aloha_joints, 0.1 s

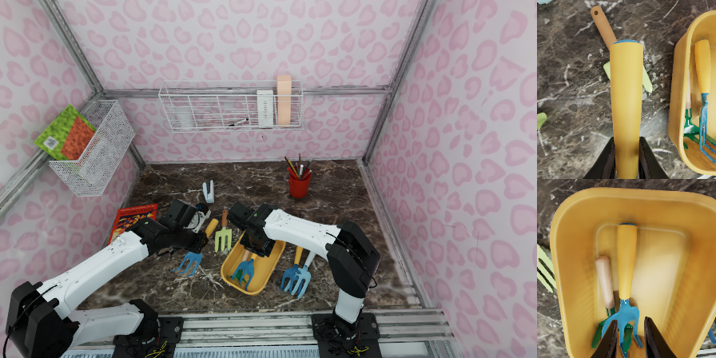R joints 54 99 76 -58 5 78, 216 -35 100, 16 8 -98, -40 -91 -14, 26. L joints -33 68 51 -47 2 -11, 233 150 132, 36 -27 -89, -40 -91 11, 18. Camera -152 -79 873, 66 0 -75, -2 -100 -2
[-0.573, 1.185, 0.895, -0.819, 0.027, -0.184, 0.18, 0.943, 1.721, 1.326, -1.015, 0.084, 1.353, 0.27]

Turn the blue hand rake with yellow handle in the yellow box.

[-0.566, 1.194, 0.873, -0.813, 0.061, -0.146, 0.00, 0.971, 1.757, 1.320, -0.984, 0.128, 1.409, 0.27]
